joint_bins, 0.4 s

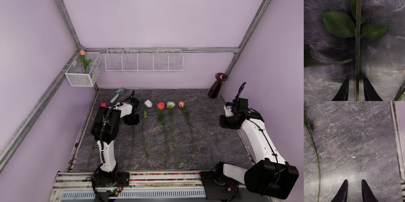R joints -13 66 58 -58 0 -3, 260 -362 173, 40 -8 -91, -18 -98 1, 24. L joints -16 111 70 -41 -4 -22, 362 213 14, 14 3 -99, 10 -99 -2, 24. Camera -154 86 866, 66 -2 -75, -1 -100 1

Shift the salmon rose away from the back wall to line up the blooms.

128 128 128 128 128 128 67 128 119 137 111 128 128 65
